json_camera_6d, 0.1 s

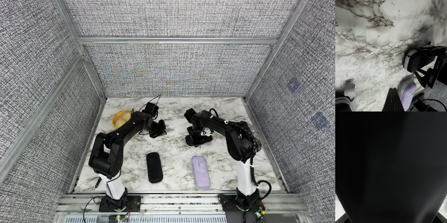R 167 184 966, -2 64 77, 25 75 -61, 82. L -15 129 891, 55 42 72, 80 -52 -30, 0. Camera 887, 0 -64 -77
{"right": {"position": [0.167, 0.184, 0.966], "rotation": [0.969, -0.177, 0.175, 0.248, 0.751, -0.612], "gripper": 0.082}, "left": {"position": [-0.015, 0.129, 0.891], "rotation": [-0.250, -0.742, 0.623, 0.795, -0.524, -0.305], "gripper": 0.000}}

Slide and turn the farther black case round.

{"right": {"position": [0.177, 0.185, 0.964], "rotation": [0.971, -0.186, 0.149, 0.239, 0.754, -0.612], "gripper": 0.074}, "left": {"position": [-0.015, 0.129, 0.891], "rotation": [-0.249, -0.742, 0.622, 0.795, -0.524, -0.306], "gripper": 0.000}}
